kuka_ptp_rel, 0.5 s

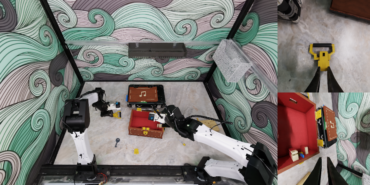R joints 45 70 45 -16 19 -53, 289 -95 180, 75 27 -60, 65 -14 75, 15. L joints 1 117 78 -50 24 84, 373 245 27, 3 -41 -91, -99 -12 2, 17. Camera -139 40 871, 65 1 -76, 0 -100 0

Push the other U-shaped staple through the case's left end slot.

R: GRIP(15.5)
L: PTP_REL {A1 -0.05, A2 -0.12, A3 -0.19, A4 0.32, A5 0.20, A6 -0.07}
L: GRIP(0.0)
